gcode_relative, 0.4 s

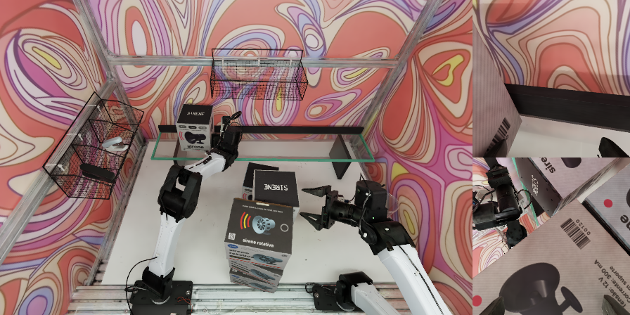R 215 -152 253, 49 78 -39, -64 1 -77, 74. L 604 138 171, 91 26 -32, 24 -97 -10, 69. Camera -155 54 881, 66 2 -75, 3 -100 0

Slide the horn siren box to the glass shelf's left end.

T1 G91 G1 X0.0 Y0.0 Z0.0 A0.0 B0.0 C0.0 S72.5
T2 G91 G1 X1.6 Y72.8 Z-1.0 A0.4 B0.6 C0.7 S68.9
